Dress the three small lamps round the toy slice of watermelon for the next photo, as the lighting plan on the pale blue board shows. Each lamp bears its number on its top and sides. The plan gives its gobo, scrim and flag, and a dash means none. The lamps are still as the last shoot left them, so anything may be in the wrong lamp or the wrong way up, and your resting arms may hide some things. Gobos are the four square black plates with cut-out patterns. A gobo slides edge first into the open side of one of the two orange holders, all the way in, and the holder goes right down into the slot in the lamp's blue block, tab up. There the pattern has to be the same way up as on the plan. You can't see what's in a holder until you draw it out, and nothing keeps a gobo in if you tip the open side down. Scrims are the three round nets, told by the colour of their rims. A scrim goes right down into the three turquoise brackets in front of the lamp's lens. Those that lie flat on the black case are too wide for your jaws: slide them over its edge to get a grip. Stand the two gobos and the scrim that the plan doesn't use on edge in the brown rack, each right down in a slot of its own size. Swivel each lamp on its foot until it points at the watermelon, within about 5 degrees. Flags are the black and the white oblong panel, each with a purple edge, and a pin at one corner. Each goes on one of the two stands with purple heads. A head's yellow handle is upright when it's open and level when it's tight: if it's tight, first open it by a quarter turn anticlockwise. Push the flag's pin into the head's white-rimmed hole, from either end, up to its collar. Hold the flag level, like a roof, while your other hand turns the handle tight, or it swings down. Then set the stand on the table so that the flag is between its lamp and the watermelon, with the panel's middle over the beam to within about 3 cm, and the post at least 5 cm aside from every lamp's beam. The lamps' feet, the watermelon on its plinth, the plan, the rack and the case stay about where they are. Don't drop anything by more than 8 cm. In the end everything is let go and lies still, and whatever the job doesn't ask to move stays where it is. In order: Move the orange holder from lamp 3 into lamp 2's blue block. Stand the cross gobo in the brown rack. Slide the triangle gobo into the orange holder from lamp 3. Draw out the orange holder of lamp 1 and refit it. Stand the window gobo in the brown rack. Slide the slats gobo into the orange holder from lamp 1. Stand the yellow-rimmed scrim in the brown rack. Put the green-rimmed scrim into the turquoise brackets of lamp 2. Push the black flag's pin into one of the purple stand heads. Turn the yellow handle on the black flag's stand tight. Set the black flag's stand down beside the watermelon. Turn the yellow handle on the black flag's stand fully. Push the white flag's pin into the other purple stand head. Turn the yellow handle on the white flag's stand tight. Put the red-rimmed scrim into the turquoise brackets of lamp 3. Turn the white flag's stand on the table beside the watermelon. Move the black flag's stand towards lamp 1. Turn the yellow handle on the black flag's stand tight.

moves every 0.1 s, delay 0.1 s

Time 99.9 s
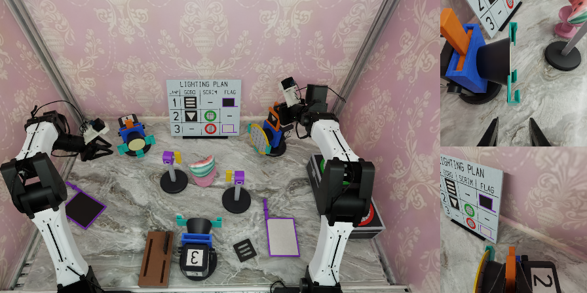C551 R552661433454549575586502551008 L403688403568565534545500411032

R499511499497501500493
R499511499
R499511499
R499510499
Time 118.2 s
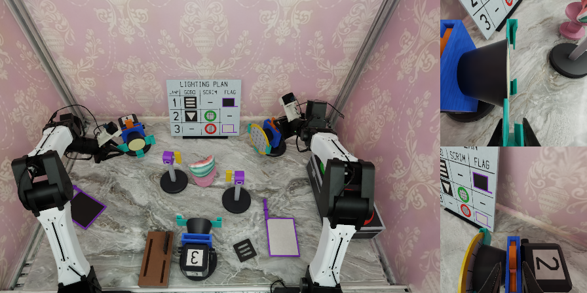C551 R555674429455550574586502550022 L411695407569564534545499411018

R500503500
R500503500 L503499500500496501500
R500503500 L507500500500493501500
R500503500 L513501500500487501500
R500502500 L518500500500481500500
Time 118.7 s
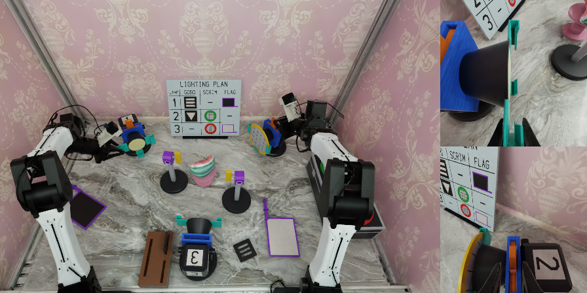C551 R555674429455550574586502550022 L412695407567565537548500413017

L521500502499477499500
L522500503499475498500
L521500507499474497500
L520501508499475497500
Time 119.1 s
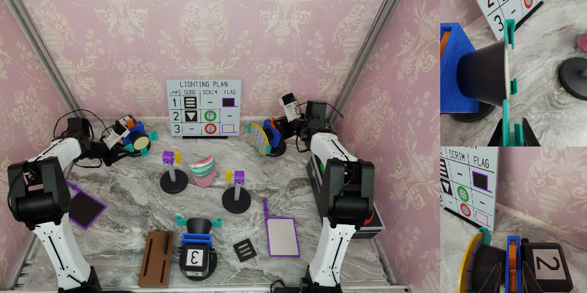C551 R555675429455550574586502550022 L418695406556566550566502425017

L516501507499480497500
L513501507499483497500
L511502507500485497500
L510501507501486498500
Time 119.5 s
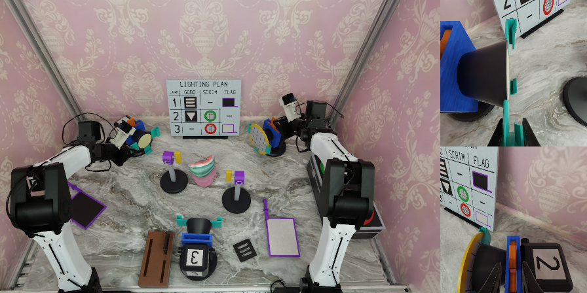C551 R555675429455550574586502550022 L423695408546566559579499439017

L510501507502487499500
L507501505502491499500
L507501506502491500500
L508501506502491500500
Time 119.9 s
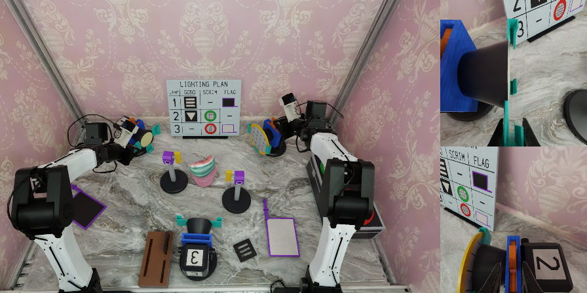C551 R555675429455550574586502550022 L425695409540567563586498448017

L507501505503492500500
L505500503503495500500
L502500502503497500500
L502500502
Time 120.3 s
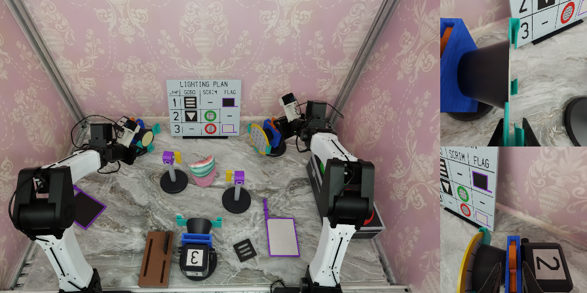C551 R555675429455550574586502550022 L426695410535567566589498454017

L502500502
L502500502
L502499501
L502499501
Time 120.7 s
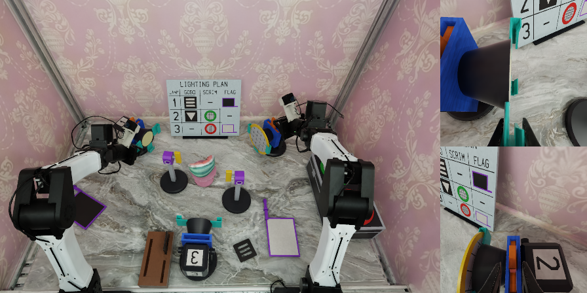C551 R555675429455550574586502550022 L427696410534566567589499455017

L502499501
L502498501
L501499501
hold
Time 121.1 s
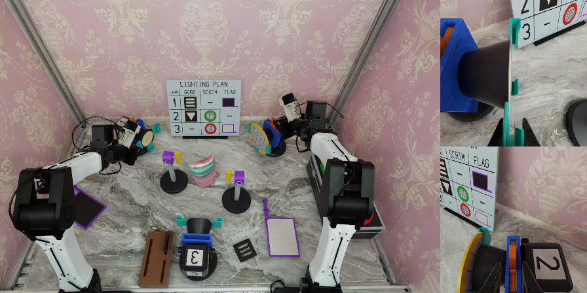C551 R555675429455550574586502550022 L427696410534566567590499456017

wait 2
L501499501500501499515
L501499501500501499515
L499499501500500499509
L496499501
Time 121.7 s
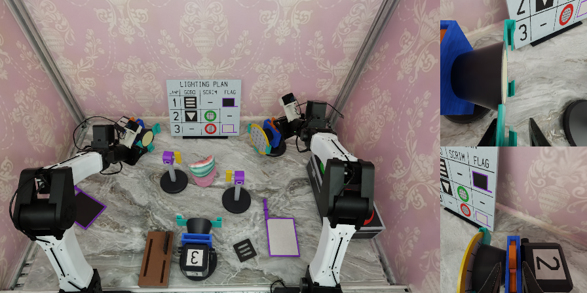C551 R555675429455550574586502550022 L428696410535565567589499454032

L495499502
L496499502
L493494496
L489488490
L484477486501499500500
L480469483502499499500
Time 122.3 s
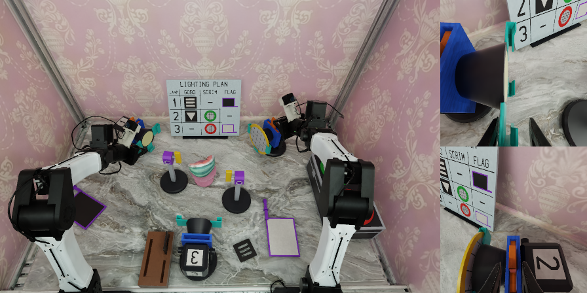C551 R555675429455550574586502550022 L427694410535565568589498455032

L477461493504500497500
L475459503506502495500
L480468517506503495495
L487475523506504496495
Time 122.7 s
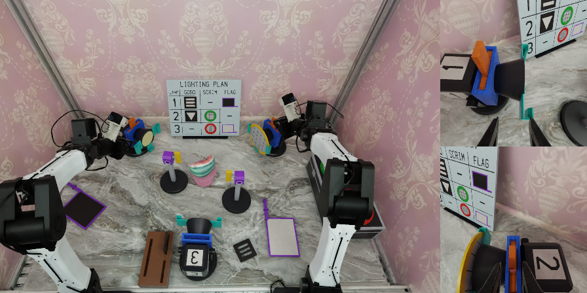C551 R555675429455550574586502550022 L419680409536558573590498457031

L495488524504505497500
L496504520500505498500
L498511514498504499500
L498511512498503500500
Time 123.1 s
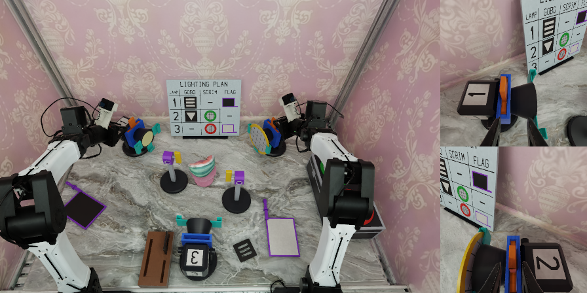C551 R555675429455550574586502550022 L416672417540551576589498455028

L499510511
L499510512500501501500
L500512512
L500512512
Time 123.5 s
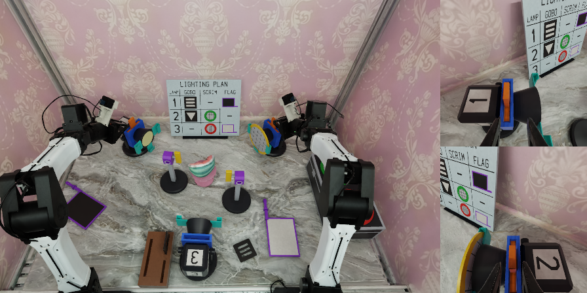C551 R555675429455550574586502550022 L416672419541550576589498454028

L500510514500501502500
L499508515
L499508512
L499509508
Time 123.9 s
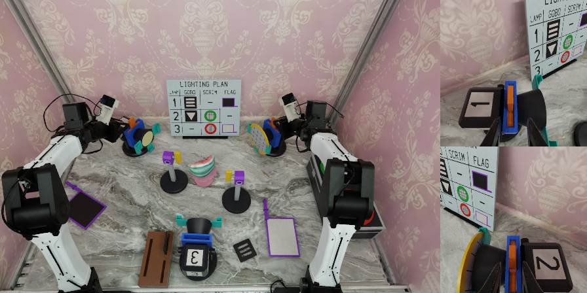C551 R555675429455550574586502550022 L415672422541550576589498454028

L500510505
L500510505
L500510505
L500510505
L500510503
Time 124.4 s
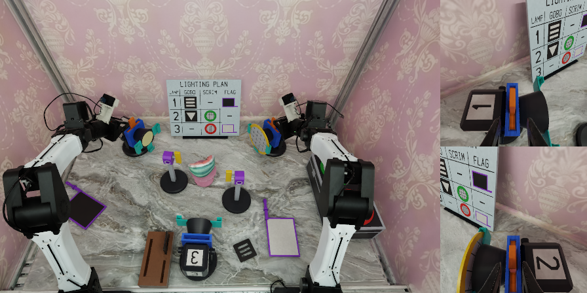C551 R555675429455550574586502550022 L415672423541550576588498453028

L500507502
L500503501
hold
hold
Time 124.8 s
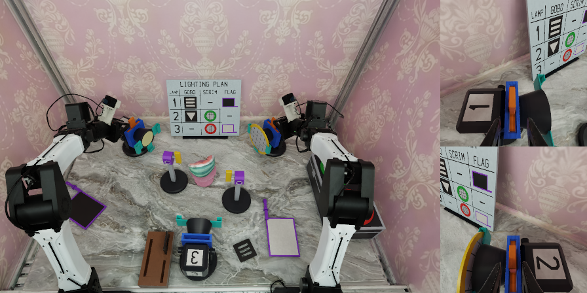C551 R555675429455550574586502550022 L416674423542551575588499452028

hold
hold
hold
hold
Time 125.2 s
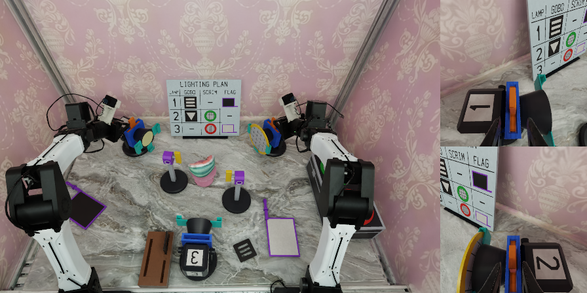C551 R555675429455550574586502550022 L416674423541551576588499453028

hold
L503503505501499501500
L506506510
L508508514502499502500
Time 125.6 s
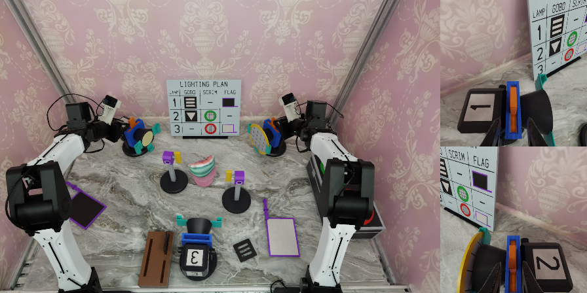C551 R555675429455550574586502550022 L416675424540552576588500453028

L507506515
L504503514
L502499512503498501500
L501497510503499500500
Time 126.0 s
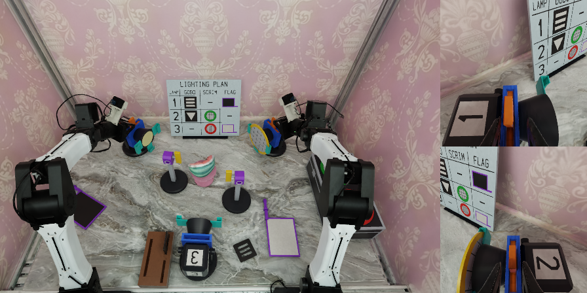C551 R555675429455550574586502550022 L419679427540553575588501453028

L501497509
L502498509
L503500510
L503500508
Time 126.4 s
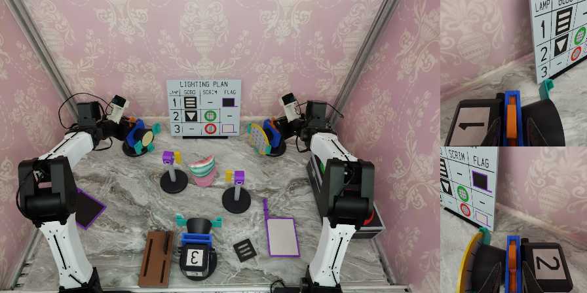C551 R555675429455550574586502550022 L419680430539552576588502453028

L502499506
L500497504
L499495504
L499495503
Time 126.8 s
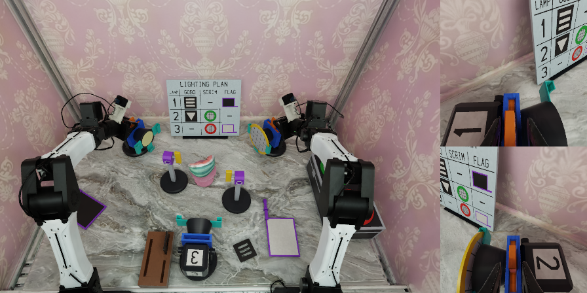C551 R555675429455550574586502550022 L420681431539553575588503452028

L499495503
L499497502
L499498502
hold
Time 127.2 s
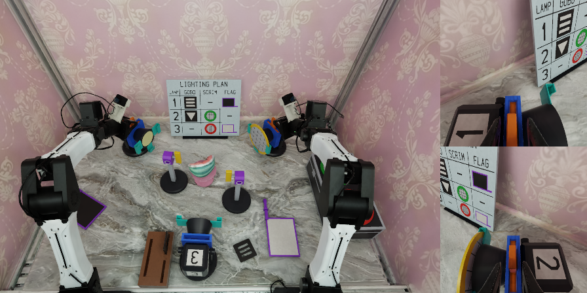C551 R555675429455550574586502550022 L420680431539551576588503453028

hold
hold
hold
L500501500500500500485
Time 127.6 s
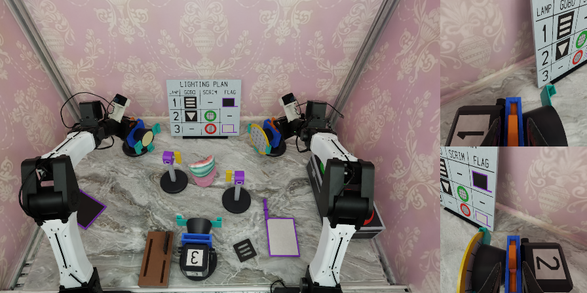C551 R555675429455550574586502550022 L420679432539551577588502453028

L500501500500500500485
L500501500500500500492
hold
hold
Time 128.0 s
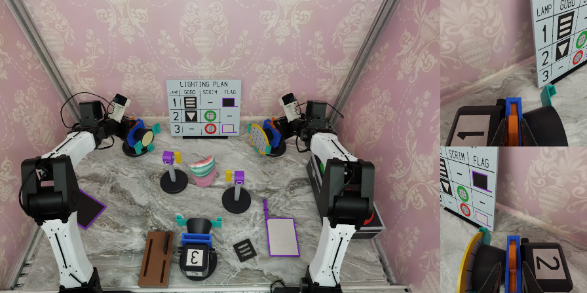C551 R555675429455550574586502550022 L420679432539551577588502453013

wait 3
L500501499499500500495
L500501499499500500495
hold
L500500499
hold
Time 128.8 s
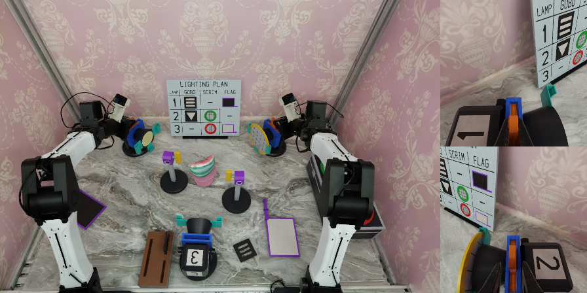C551 R555675429455550574586502550022 L420679432539551577588502453008

hold
L500500499500500500492
L500500499500500500492
L499500499500500501494
L500500499500500501494
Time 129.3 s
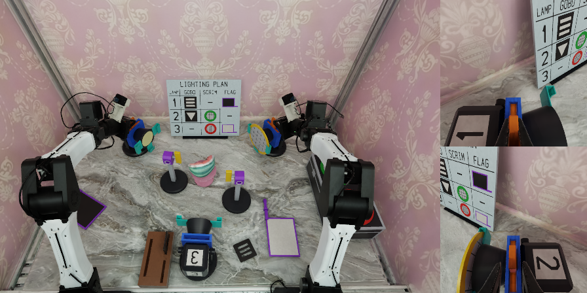C551 R555675429455550574586502550022 L420679432539551577588502453007

L500500499500500501494
L499496499
L499492499
L499488499
L500485499
L500486499
L500488499
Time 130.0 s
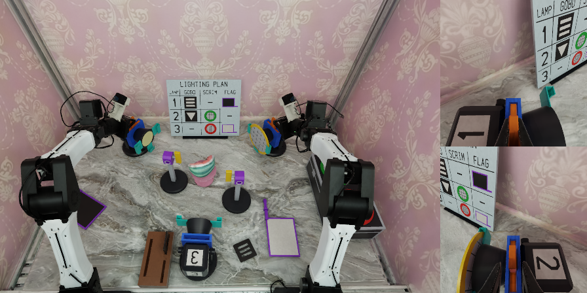C551 R555675429455550574586502550022 L420678432539552576589501454007

L500489499
L501490499
L501490499
L501490499
L500490499
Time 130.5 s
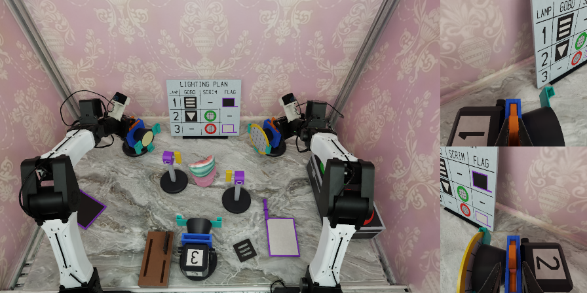C551 R555675429455550574586502550022 L420678432539552576589501454007

L500491499
L500491499
L500492499
L500492499
L501492499
L501492499
L500492499
L500493499
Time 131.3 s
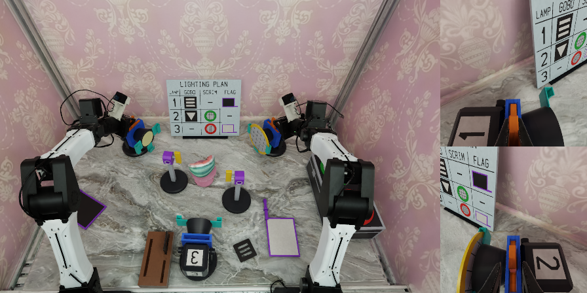C551 R555675429455550574586502550022 L420677432539552576588502453007

L501495499
L501497500
L501497500
L501497500
L501497500
L501497500
L501497500
L501498500
L501498500
L500498500
L500498500
L500498500
L501498500
L501490500
L501482500
L501471500
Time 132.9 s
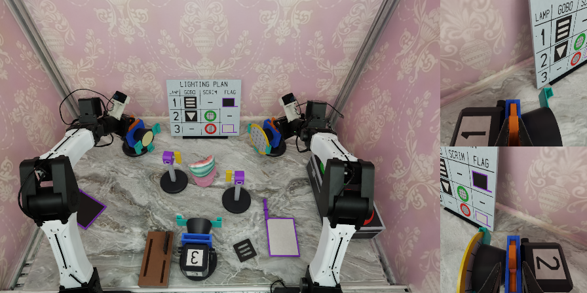C551 R555675429455550574586502550022 L420676431539552576588503453007

L501464500
L500469501
L500480501
L500492502496500499494
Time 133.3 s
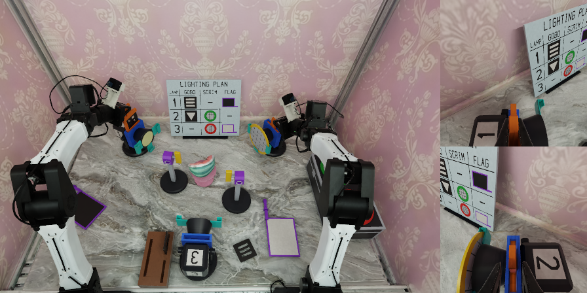C551 R555675429455550574586502550022 L421659431539548579588505454007

L500499501494500499494
L500510501493500499494
L500516502494500500494
L499523503494500500494
